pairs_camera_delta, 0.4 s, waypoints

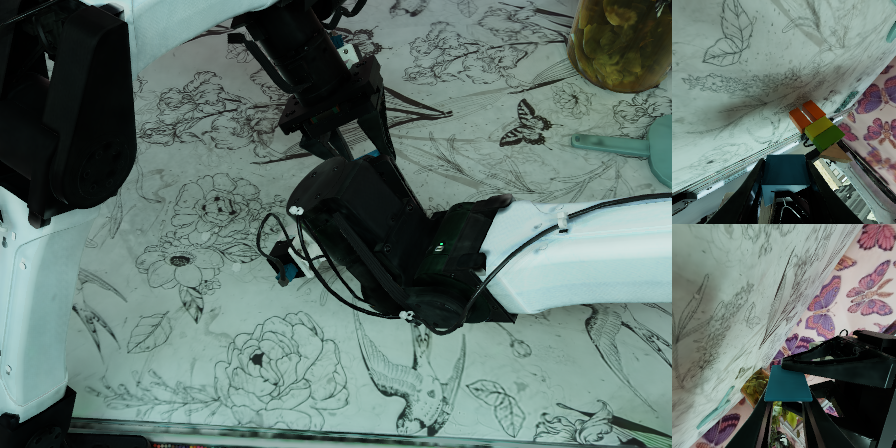R 36 -49 692, -6 -51 86, -51 -73 -46, 29. L 35 -67 705, 51 73 46, 85 -34 -40, 42. Camera 689, 0 -53 -85

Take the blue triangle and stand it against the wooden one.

R: position x=+0 y=+0 z=+0 rotation rx=+0.1 ry=-0.1 rz=+0.0 grip=-11 | L: position x=-5 y=-2 z=-4 rotation rx=-0.3 ry=+0.0 rz=+0.4 grip=+26
